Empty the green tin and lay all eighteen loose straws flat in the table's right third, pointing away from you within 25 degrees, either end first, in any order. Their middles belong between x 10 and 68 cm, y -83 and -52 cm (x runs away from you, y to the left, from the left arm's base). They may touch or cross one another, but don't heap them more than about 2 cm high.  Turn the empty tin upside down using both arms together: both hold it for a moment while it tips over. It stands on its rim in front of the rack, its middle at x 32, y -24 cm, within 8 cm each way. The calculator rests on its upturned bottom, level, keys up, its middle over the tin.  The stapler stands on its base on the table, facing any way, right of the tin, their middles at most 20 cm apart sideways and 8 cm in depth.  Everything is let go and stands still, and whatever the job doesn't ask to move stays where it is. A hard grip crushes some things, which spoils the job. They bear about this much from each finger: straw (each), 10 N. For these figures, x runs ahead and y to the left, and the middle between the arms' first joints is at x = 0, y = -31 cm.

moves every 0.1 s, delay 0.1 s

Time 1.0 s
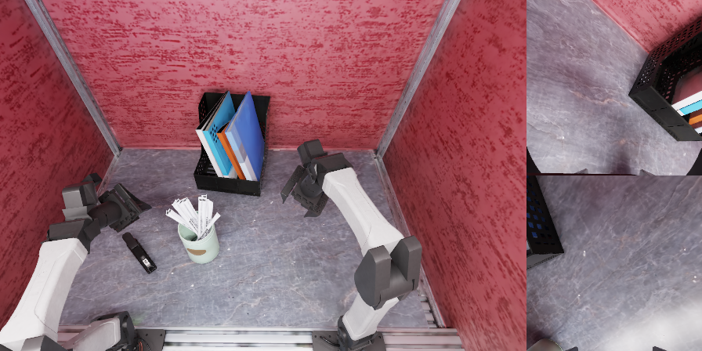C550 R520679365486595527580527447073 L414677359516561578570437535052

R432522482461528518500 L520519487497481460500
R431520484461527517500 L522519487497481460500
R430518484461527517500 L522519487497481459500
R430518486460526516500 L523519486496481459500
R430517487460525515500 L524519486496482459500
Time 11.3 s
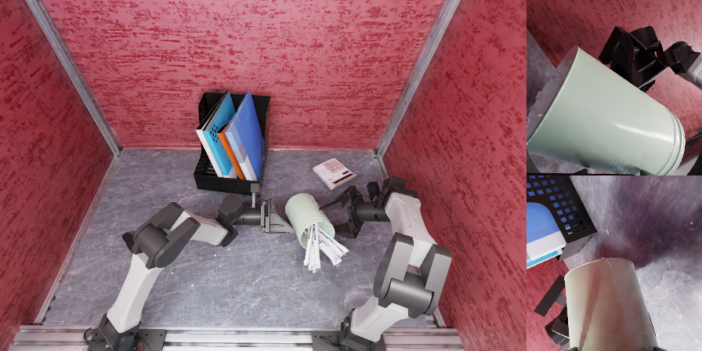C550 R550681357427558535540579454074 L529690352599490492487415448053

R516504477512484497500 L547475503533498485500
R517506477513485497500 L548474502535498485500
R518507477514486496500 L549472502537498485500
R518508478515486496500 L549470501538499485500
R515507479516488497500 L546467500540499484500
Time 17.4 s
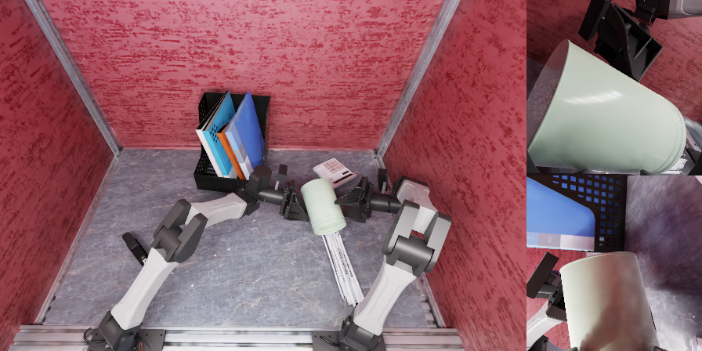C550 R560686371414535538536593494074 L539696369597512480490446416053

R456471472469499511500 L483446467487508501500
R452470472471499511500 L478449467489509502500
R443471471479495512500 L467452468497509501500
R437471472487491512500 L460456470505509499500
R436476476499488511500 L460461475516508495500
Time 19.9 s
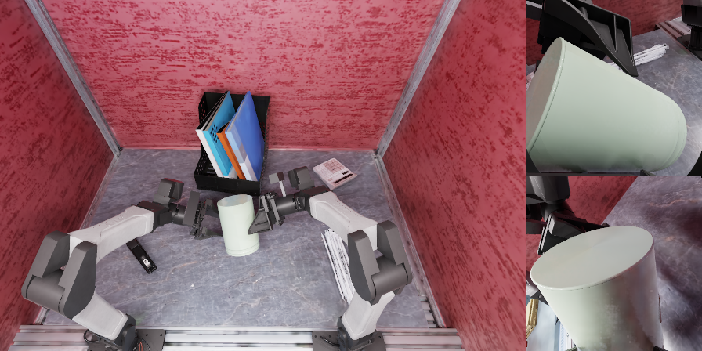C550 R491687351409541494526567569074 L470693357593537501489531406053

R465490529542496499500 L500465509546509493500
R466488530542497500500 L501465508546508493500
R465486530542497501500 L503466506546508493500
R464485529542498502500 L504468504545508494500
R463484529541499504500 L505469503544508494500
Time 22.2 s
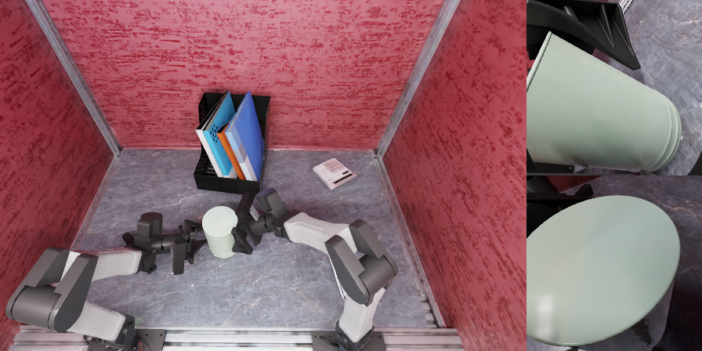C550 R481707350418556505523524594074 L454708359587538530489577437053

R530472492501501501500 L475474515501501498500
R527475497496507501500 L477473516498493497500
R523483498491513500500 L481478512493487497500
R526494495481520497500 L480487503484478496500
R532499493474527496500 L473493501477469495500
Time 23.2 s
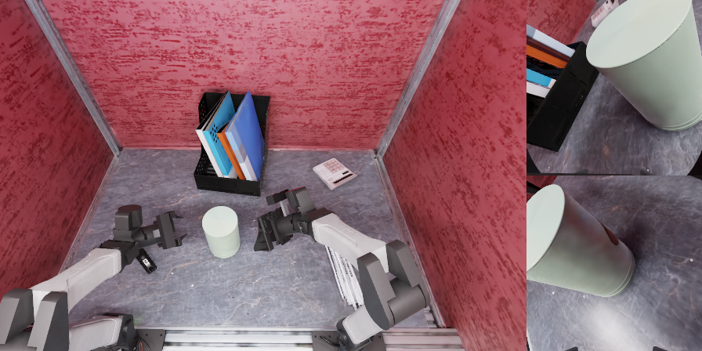C550 R503701346427566516562556555074 L436700362566548557535547419053

R537498493472534494500 L469501492475460491500
R537498493473535494500 L471498492477460491500
R536498492473535494500 L472493493479460491500
R536498492473535495500 L473490494481459491500
R536499491473535495500 L474489493481459491500
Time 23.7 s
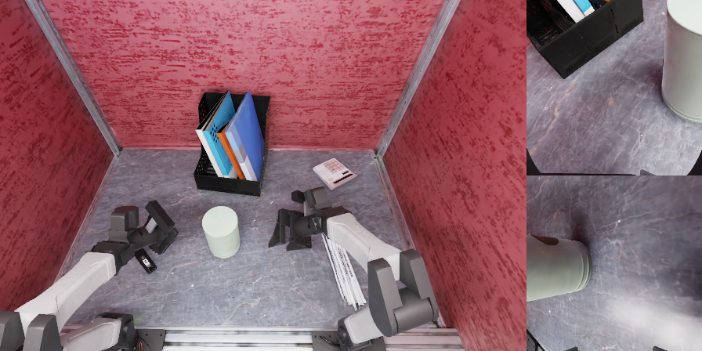C550 R516701344439577520579562504074 L425702357541563566574520436053

R535500491474535495500 L475490491481459492500
R535499490474534494500 L476491489481460492500
R534498490474534494500 L477492487482460492500
R534498490474535494500 L477495486481460492500
R534497491475535494500 L477497486481459493500
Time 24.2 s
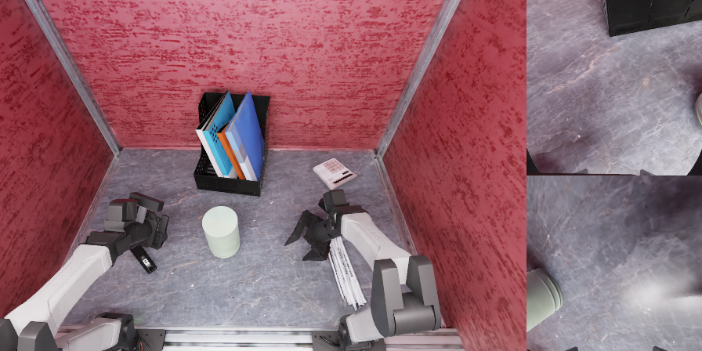C550 R529702340451586514572549451074 L418700353516576563597501475053

R534495493476535494500 L477496486481459493500
R534495494477534494500 L476495486482458494500
R533494495478534494500 L476494486483458494500
R532494497479532494500 L479494488484460495500
R531495497480530494500 L481494489485462496500
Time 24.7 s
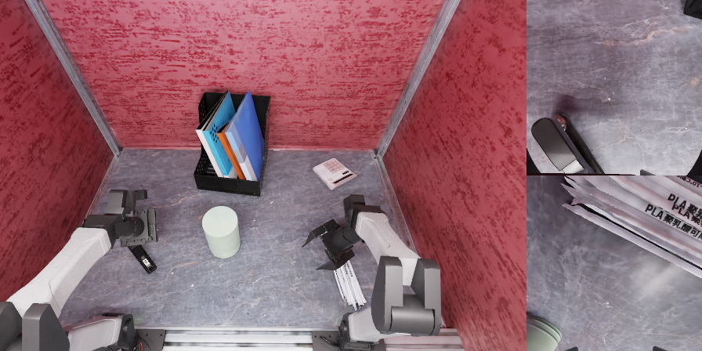C550 R541702337460592505544524414074 L411700348495589545597494523053

R528497499482527494500 L483494491487466496500
R527498500484525495500 L484494492489469497500
R524503503488521495500 L485494494491473497500
R523508506491518495500 L487494496493477498500
R518515507495512496500 L489493499495481498500
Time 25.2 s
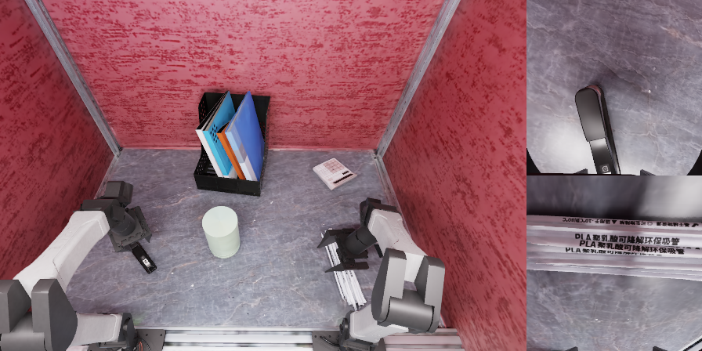C550 R549704336464593497517503401074 L406699344485596525582498557053

R513520508499507496500 L490493501496484499500
R508519504500504497500 L492493505498488499500
R506517502500502498500 L492494507500491500500
R506510504501502498500 L494494507501494500500
R507506506502501497500 L495494507502496500500
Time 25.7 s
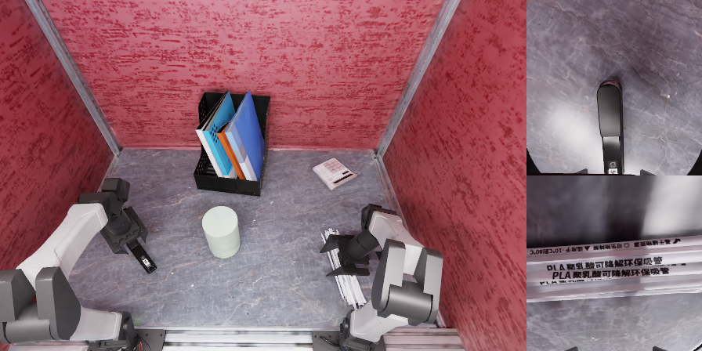C550 R550709334464593492512496401074 L404699343483597517574501568053

R507503506503501497500 L495493508502497500500
R507502506503501497500 L495493509503498500500
R507502505503501497500 L495493509503498500500
R506502505502501497500 L497495508503499500500
R505501504502501498500 L499498505
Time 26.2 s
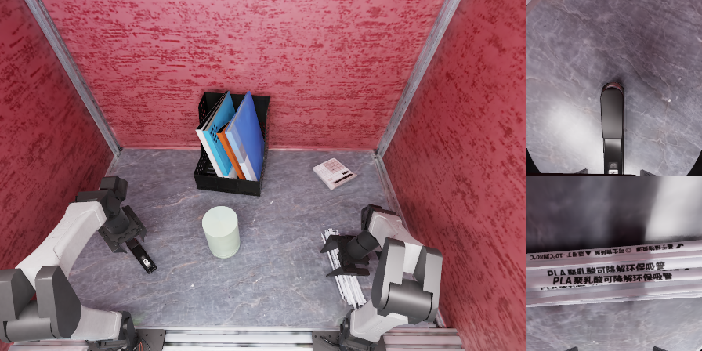C550 R551710335465593494511498401074 L403698344482597518572500569053

R504501503 L500500503
R502500502 L500500503
L500500503
L500499503
L500499502
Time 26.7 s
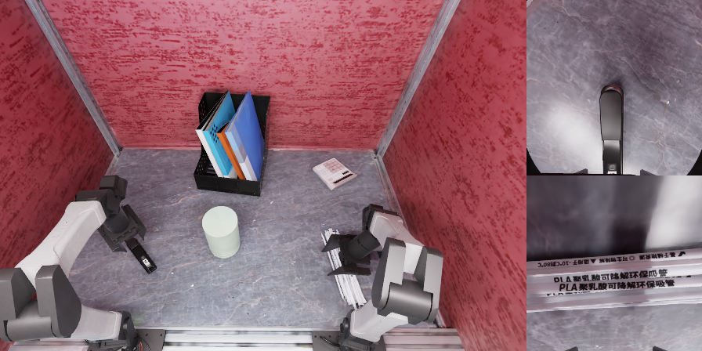C550 R552710336466594495511499401074 L403698344482597518572500569053

hold
hold
hold
hold
R501504502501500500500 L500503501501500500518
R503508504502499499500 L501505503501499500518
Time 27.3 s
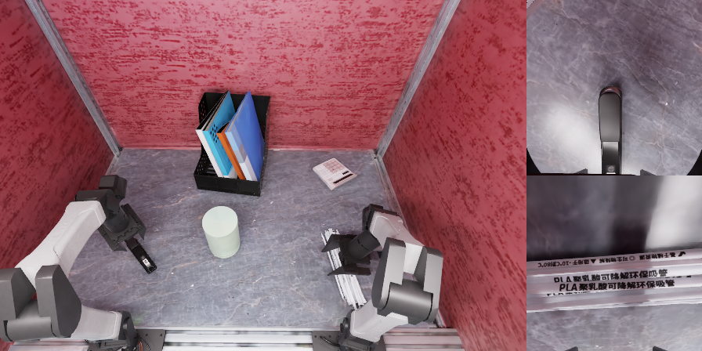C550 R552710336466594495511499401074 L403698345482597519572500569062

R506514502 L501510502501499500509
R509519500 L502516500501498500500
R517516498499498500500 L503521497
R523511498498497500500 L503524494
R527505501499497500500 L503522495
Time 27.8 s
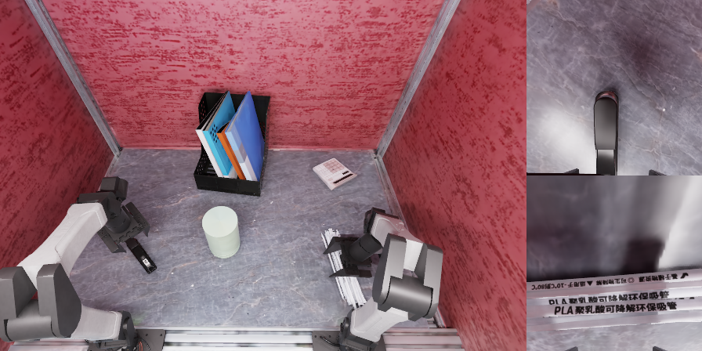C550 R556715335466594495509498400074 L403701346482596521571498571070

R529501505501497500500 L503522497
R529499506502497500500 L502522497
R528499504501496500500 L502523496
R527499501499496500500 L502523496
R527499501499496500500 L502523496
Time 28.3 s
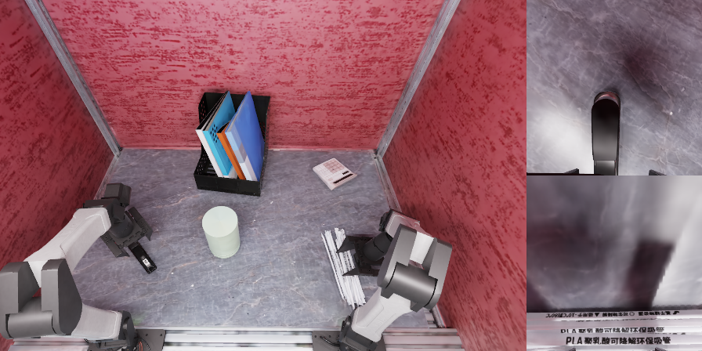C550 R567716338466594497507500400074 L403708346482596521570497571070

R527499501499497500500 L502522496
R527499501 L502522496
R526499500499497501500 L502521495
R527499501499497501500 L502521494498500501500
R526498500498498501500 L502519493
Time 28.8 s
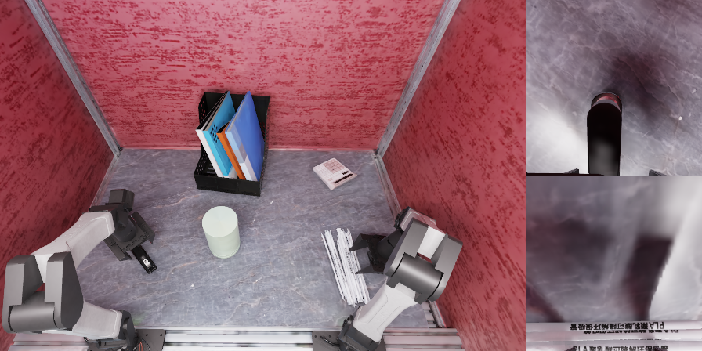C550 R578716339466594498506500400074 L403714346482596521570497571070

R526498500498498502500 L502517493497500500500
R516489498497499502500 L502514493497500500500
R506481497497499503500 L502512492497500501500
R496475496497498502500 L502510491497500501500
R492471496498498502500 L502509490497500501500
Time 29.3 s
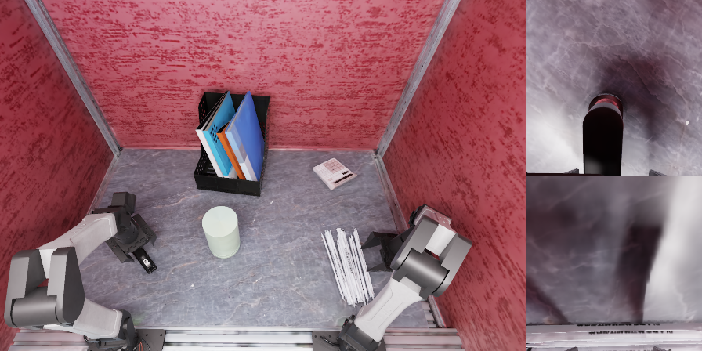C550 R585713340465594497504498400074 L403717346482596521570497572070

R493470499500498500500 L502508490497501501500
R494469503502498499500 L502508490496501500500
R497477504502498499500 L502507490496501500500
R497485503 L502507491496501501500
R497491501 L502506491497501501500
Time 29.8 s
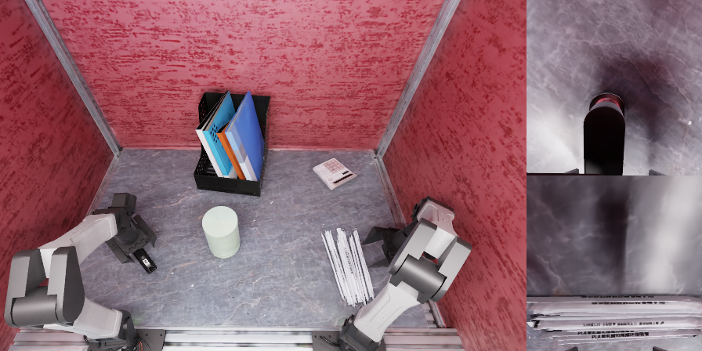C550 R584705340466594497506499400074 L403718345482596520570498572070

R497493501 L502504493
R498493502 L501502496
R498493502
R499494502
R500496502
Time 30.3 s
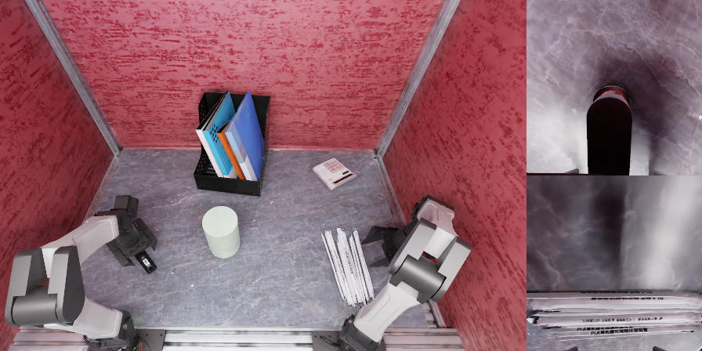C550 R583704340465594496506499400074 L403719344481597518570500571070

R500497501
hold
hold
hold
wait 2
R505501512505500496487 L500499501500500499460
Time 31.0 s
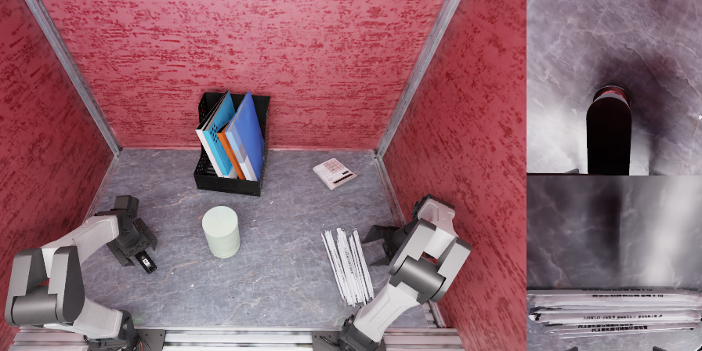C550 R583703340466594497506499400074 L403719344481597518570500571070

R509502522510500493487 L500499500500500500460
R515502538516499488500 L500499500500500500460
R521501550521498484505 L500499501500500499465
R523500556523497483500 L501499501500500499471
R524500559525498482500 L501499501501500499471
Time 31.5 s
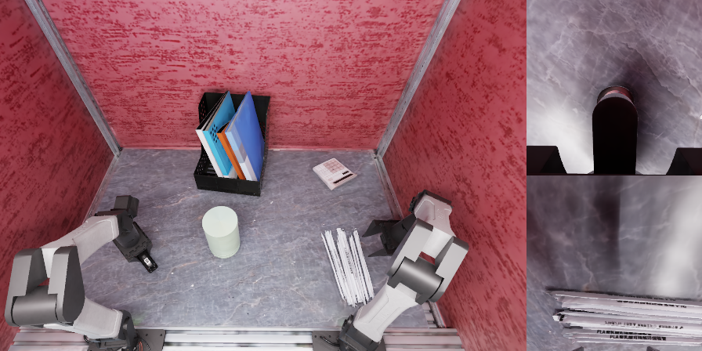C550 R586703351476597510510513401061 L403719343481597518570501571031

R523499559524498482500 L501499499500500499471
R522497559524499482500 L501499497499500499490
R519496559524499483500 L501490496498500499490
R518495560524500483500 L501481494
R515495559524501483500 L505464499
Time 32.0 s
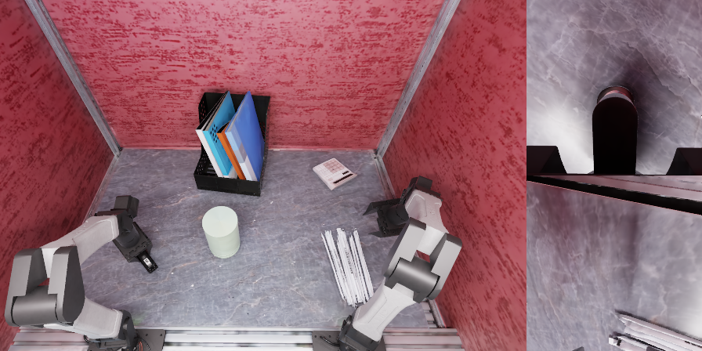C550 R590702371493593536519537409061 L403718342481597515570503571031

R511496558523501484500 L508449509503501498490
R505498555522502486500 L519439531510504497490
R502499553521503487500 L529439544514507495490
R497502551520503488500 L537443548515510495490
R494504550519503489500 L540447549515510495490
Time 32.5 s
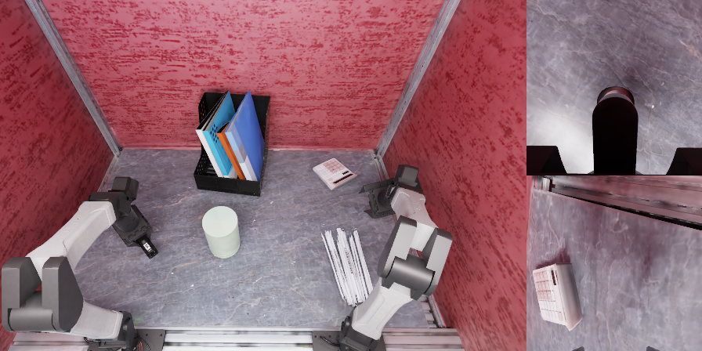C550 R589699391506579561528557423061 L410698353484595528575493566031

R492508546517503490500 L542451546515510496490
R492513543515504491500 L543451545516510496490
R493518536512504493500 L546450542517509496490
R494521531510504494500 L547448541518508495490
R497523526507504495500 L551449537518508495490
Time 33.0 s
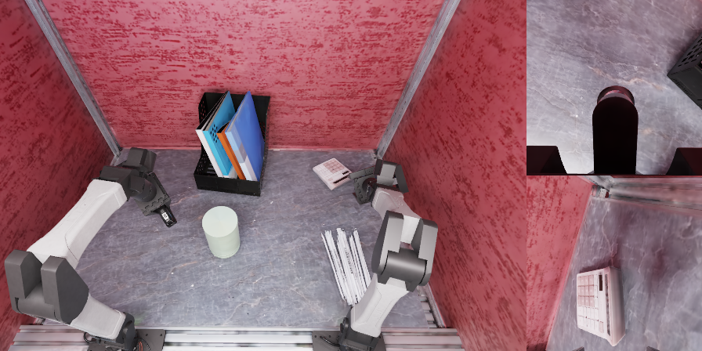C550 R581698407512564576535568436061 L428679370494588548583478551031

R500526522504503496500 L554450533517507495490
R502527517501503497500 L559453527515507494490
R505528514499502498500 L561456523514506494490
R506522512 L563464515511505495490
R506516513 L565471509508505495490
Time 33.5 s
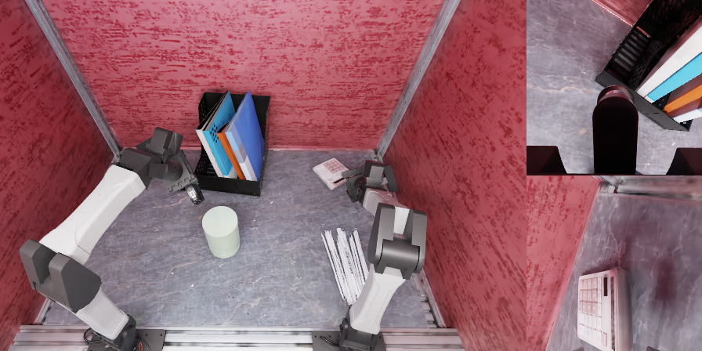C550 R580705412514563577536569437061 L453663378508578562587464534031

R506511510 L567483501504505496490
R505510507 L568493496501505497490
R505511505 L565506488498506500490
R504512504 L562515484496506503490
R504512504 L556525479494508506490
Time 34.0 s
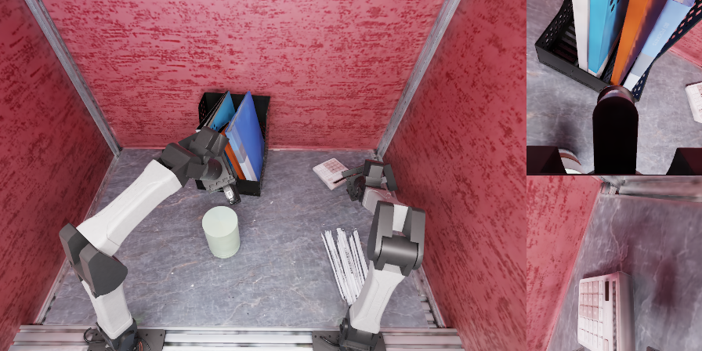C550 R580704414514562578536570438061 L482664373517580558591464522031

R504513503 L552532478493509507490
R504511503 L544538477492510509490
R502507501 L540542477492511511490
R501502501 L534543478493513511490
L530543479494514511490
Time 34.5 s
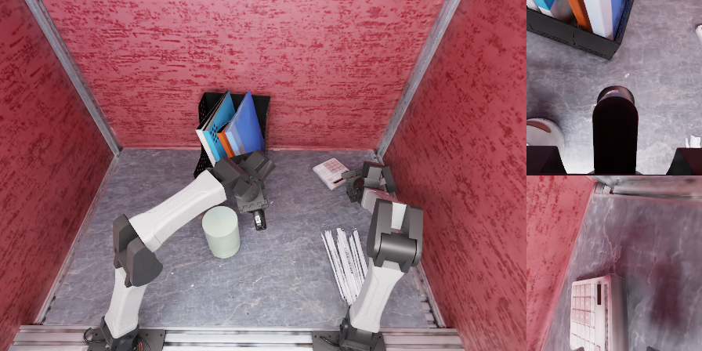C550 R581708415516562577536569437061 L501682361514589543597480511031

L524541481494516511490
L522539484494517510490
L520537489495517507490
L518535490496516506490
L516533494497513504490
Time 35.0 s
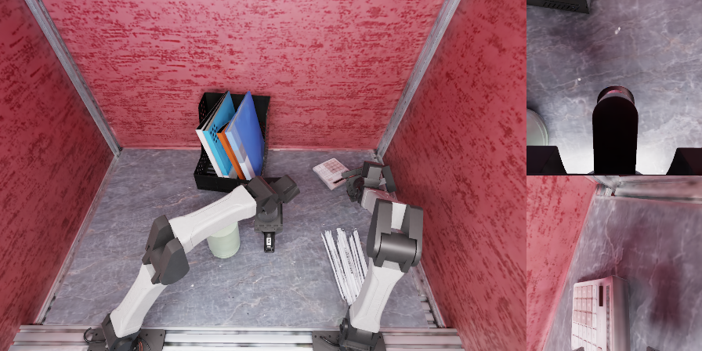C550 R581707415516562577536569437061 L507700353506595531600496494031

L516532498499511501490
L515530501500508499490
L512529503501505498490
L508529502500504499490
L505529501500503500490
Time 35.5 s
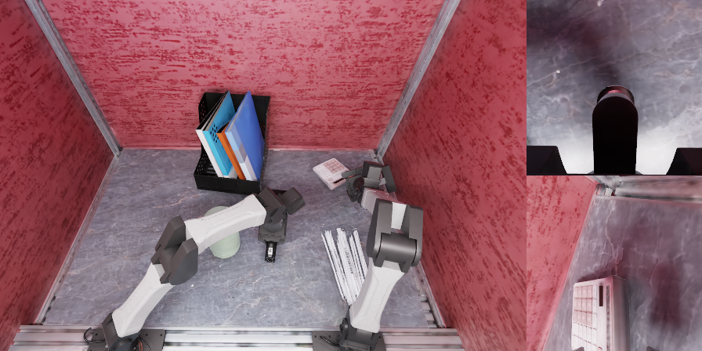C550 R581707415516562577536569437061 L509712352504596528599499487031

L504524500500503500490
L503519499500503501490
L505512500
L506508501
L506506501
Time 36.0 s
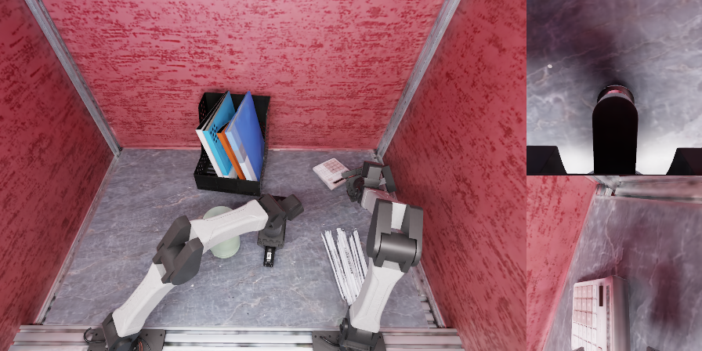C550 R581707415516562577536569437061 L508717351502596526599501487031

L505506502
L504505501
L502503501
hold
hold
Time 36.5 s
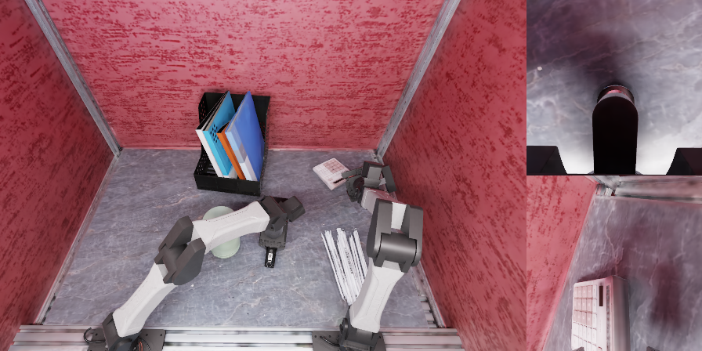C550 R581707415516562577536569437061 L509719351504596527599501484031

hold
hold
hold
R501502500500500500476 L499499498500500500537
R501502502500499500476 L499498497500501501537
R501504503500499500488 L497491495499501502535
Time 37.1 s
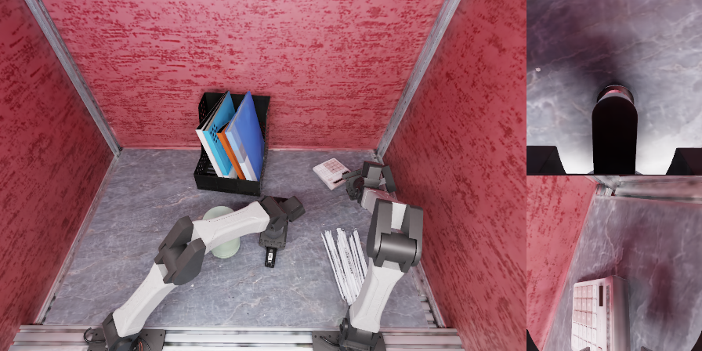C550 R581707415516562577536569437028 L509719351504596527599501484052

R502505504500499500509 L494483493498501503514
R503506505 L491469493497501504500
R503504507500498500500 L490457494497501504500
R503503507 L489442494499503502500
R504502507 L487436492500506501500
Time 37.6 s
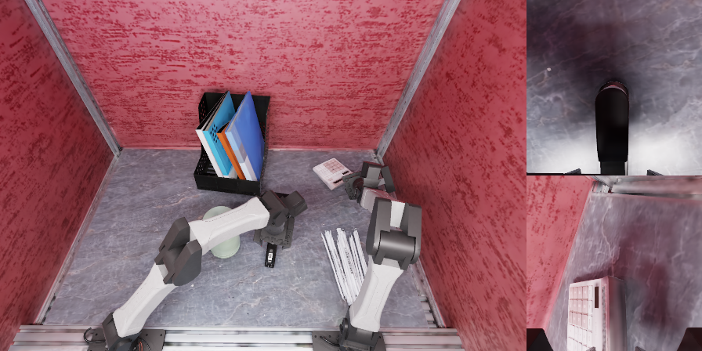C550 R581709417515562577536569437039 L510707351505596528598500482066

R504504506 L479435489501509500500
R504505506 L474429487503512497500
R504505506 L464426485504514494500
R504505506 L457425485504515492500
R504504506 L449435485504514492500
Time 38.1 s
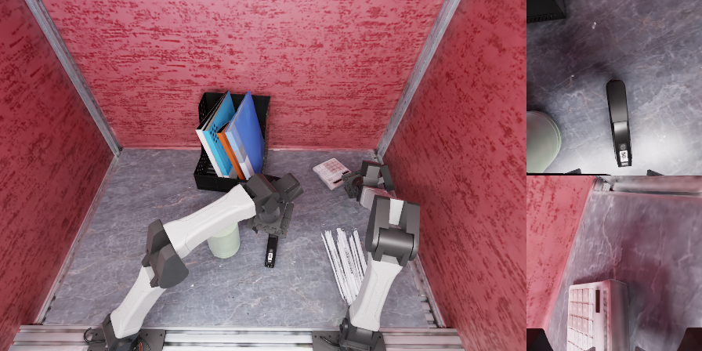C550 R582711418515563576536568437039 L502683347513594531595497468066

R504504507 L444447490503513492500
R504503507 L436465491502511494500
R504503507 L434476491502511494500
R504502507 L432488490502509495500
R504502507 L432495489502508495500
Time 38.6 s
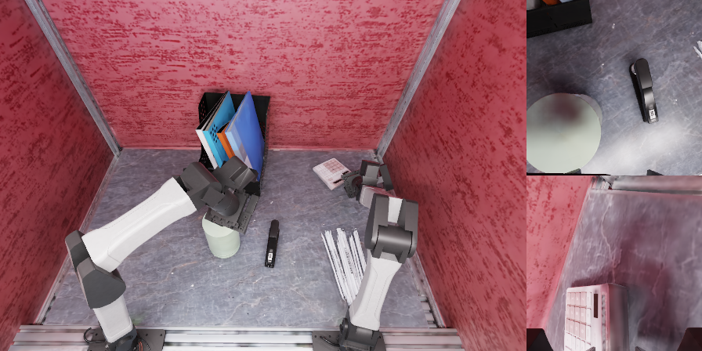C550 R582713420515563576536568436039 L476668342524592531590491457066

R504502506 L433503488503506496500
R504502505 L434508487503505497500
R504501504 L436512486503504499500
R504500504 L436515485503503500500
R504499503 L437518483504502501500
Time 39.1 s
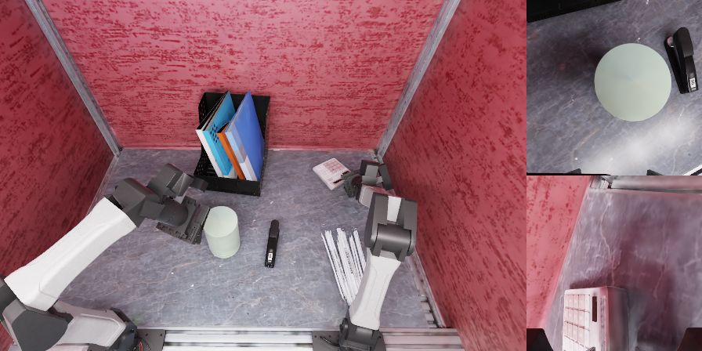C550 R582714421515563576536568436039 L447673336525591533590491457066

R504499503 L436519481505501502500
R503499503 L441518479507499502500
R502499503 L446516479509499503500
R502498502 L459513482508498503500
R502498502 L469510485507497502500
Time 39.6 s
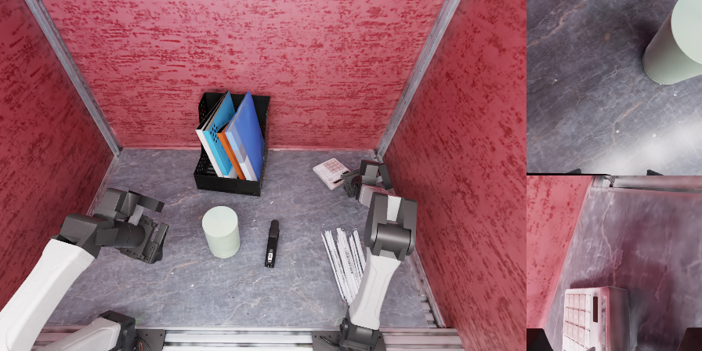C550 R582714422514563577537568437039 L422680327519589542593498463066

R502498501 L484506492504498501500
R502499501 L493504496
hold
hold
hold
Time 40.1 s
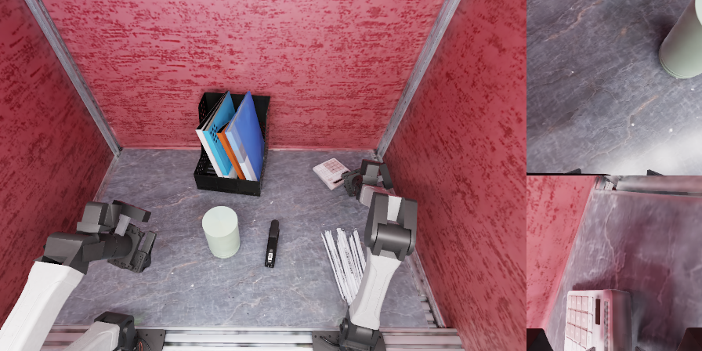C550 R583713422514562577538569438039 L418681326517587546593501464066

L500502499
hold
hold
hold
hold
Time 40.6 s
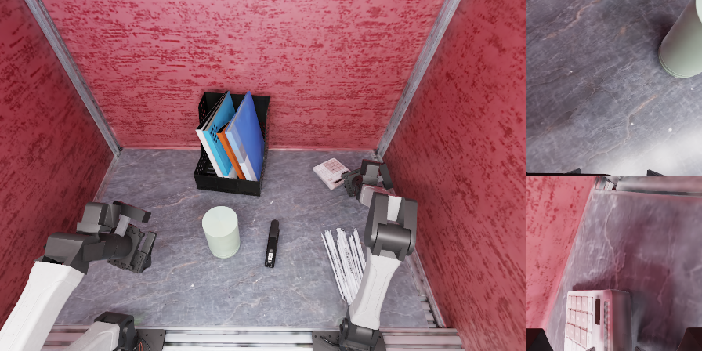C550 R583713422514562577538569438039 L418682326517588545593500464066

R500501499500500500461
R500501499500500500461
R500500500500500500475
R500501499500500500480
R500501499500500500480
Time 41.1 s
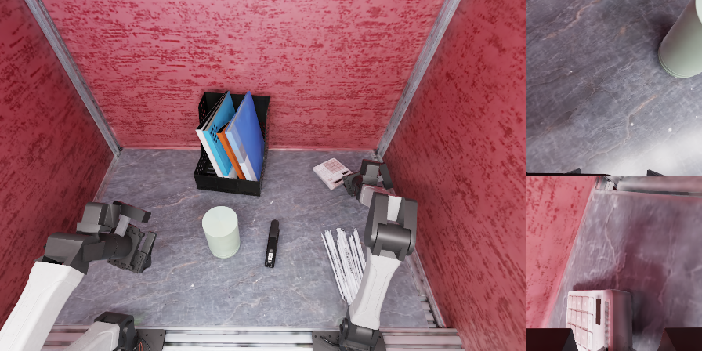C550 R583713422514562577538569438019 L418682326518588545593500464066

R500501499500500500481
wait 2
R500502498
R500502498499500500490
R499488499500500501490
R499473500501500501490
R493455494500500501490
R486437487499500500490
R471427472498499499490
R459422465499498498490
R447426457499496498490
R443441448496495499490
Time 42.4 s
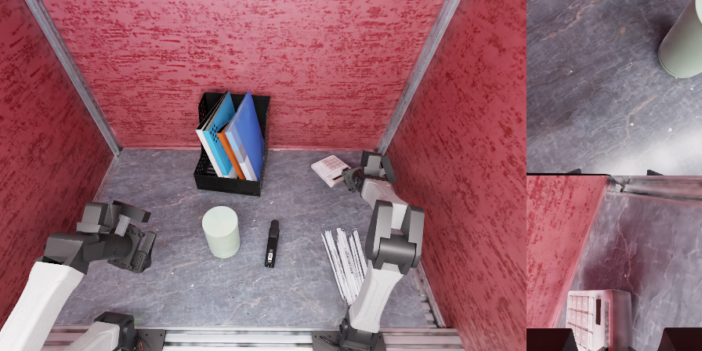C550 R573693413513564576541566437019 L418682326518588545593500464066

R446457441492496500490
R451465438491497500490
R453465437492497500490
R453462437494497501490
R452460438497496502490
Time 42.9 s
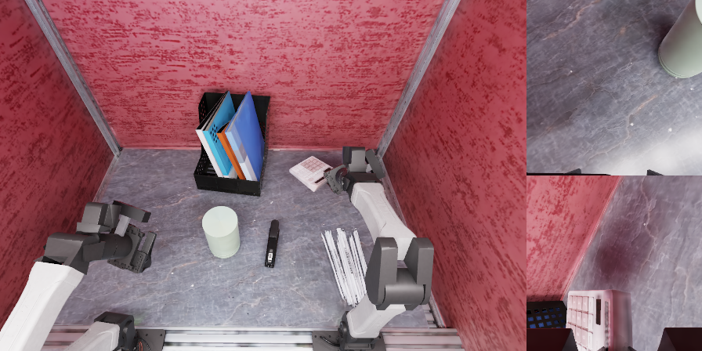C550 R551677393506569572549561438019 L418682326518588545593500464066

R452461439499496503490
R450464440500495504490
R450466442500494505490
R447468446502493506490
R446469450503493507490
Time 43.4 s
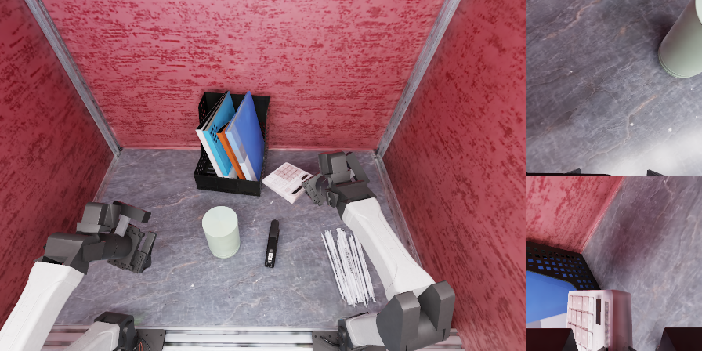C550 R528664373493568573556563446019 L418682326518588545593500464066

R441468456505492508490
R438467461507492509490
R439468470508493509490
R440466476509494509490
R444468485510496508490
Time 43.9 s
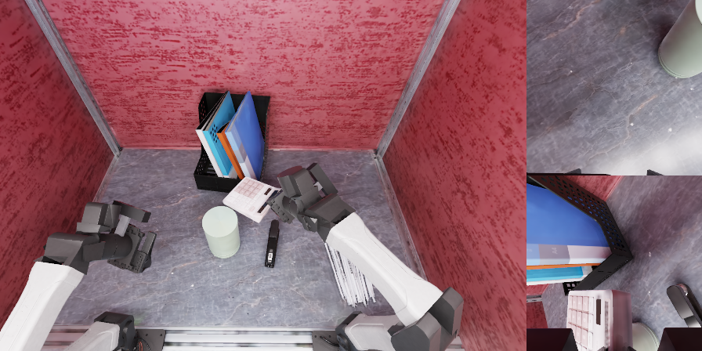C550 R501659356475565572562567460019 L418682326518588545593500464066

R445473491510498507490
R453485496509499507490
R461493499509500507490
R476499502507502507490
R487507503506502506490
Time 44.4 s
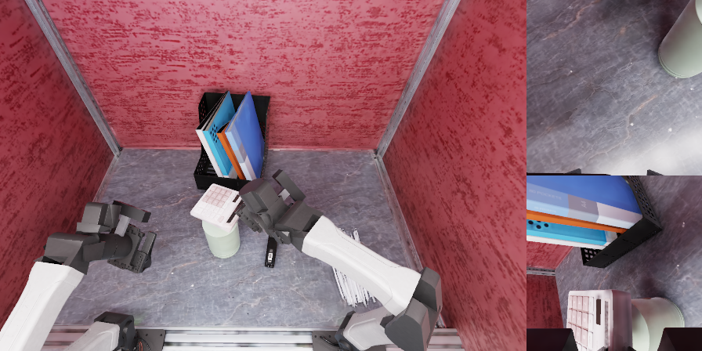C550 R483660351468561573565570470019 L418682326518588545593500464066

R496512502503503504490
R499511500502503503490
R498499501503502504490
R496489502504502506490
R495484502504502507490
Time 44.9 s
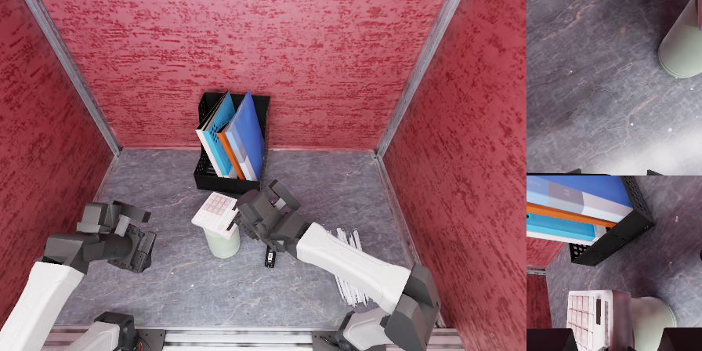C550 R484669351471563572567567468019 L418682326518588545593500464066

R495484502504502506490
R496485501503502506490
R496486501503502506490
R497486501503502505490
R498488500503501504490
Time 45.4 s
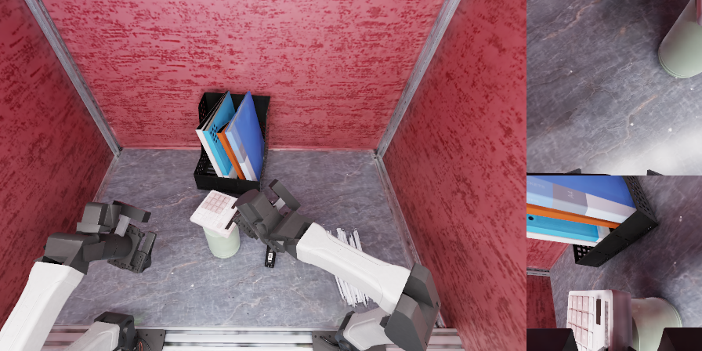C550 R483668351470561573565570468019 L418682326518588545593500464066

R500490500502501503490
R501492500
R501495500
R500498500
hold
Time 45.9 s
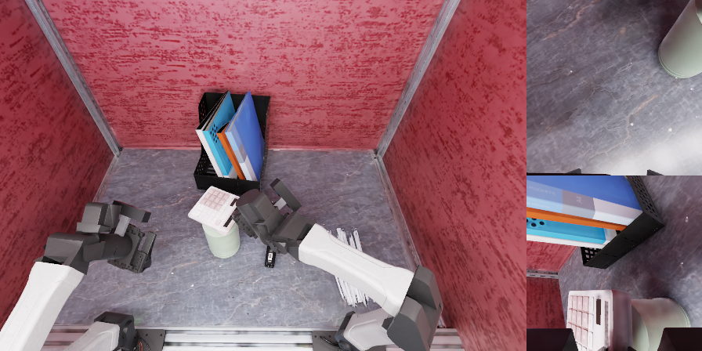C550 R482665351469559575562572469019 L418682326518588545593500464066

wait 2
R500503499
R501506498499499498490
R501506498
R502509497
R502512496499499497490
R502512496499499497490
R502512496498499497490
R503512497499500497490
R503511497499500497490
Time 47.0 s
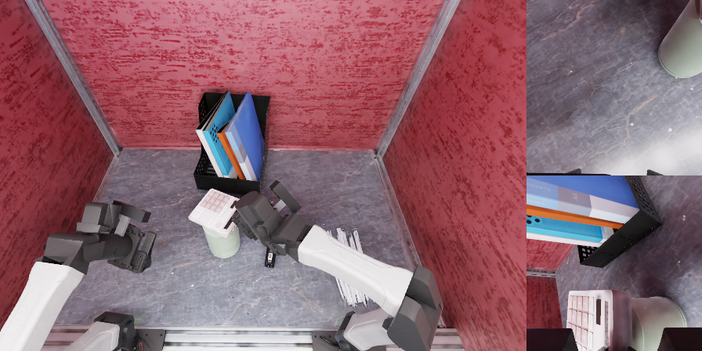C550 R483667351469560574563571469019 L418682326518588545593500464066

R503513496498499497490
R503512496498499497490
R502514497
R502515498499499498490
R501516498
